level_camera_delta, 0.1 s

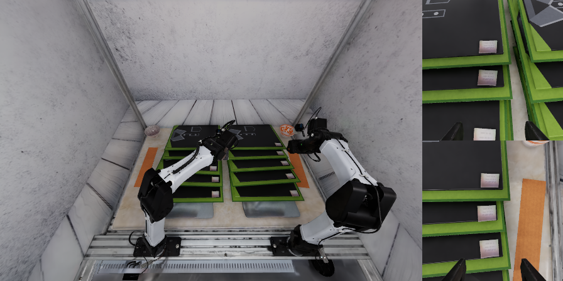R 440 609 467, 2 88 48, 100 -2 -2, 56. L 29 622 457, -1 79 62, 100 3 -3, 56. Camera 801, 0 75 66, 100 1 0

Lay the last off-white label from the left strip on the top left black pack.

R498499498503498501501 L496490498504497497501
